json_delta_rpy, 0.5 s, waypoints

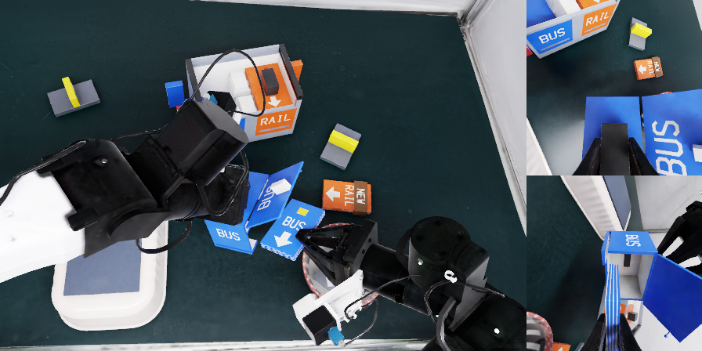R 173 -116 154, 51 75 -42, 34 27 90, 9. L 239 -17 179, 38 -46 -80, -34 -88 34, 22. Camera 1 2 714, 43 -10 -90, -5 -99 9

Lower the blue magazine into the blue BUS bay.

{"right": {"position": {"x": 6.2, "y": 1.1, "z": 8.7}, "rotation": {"roll": 1.6, "pitch": -2.9, "yaw": -1.0}, "grip": 0.00}, "left": {"grip": 0.00}}
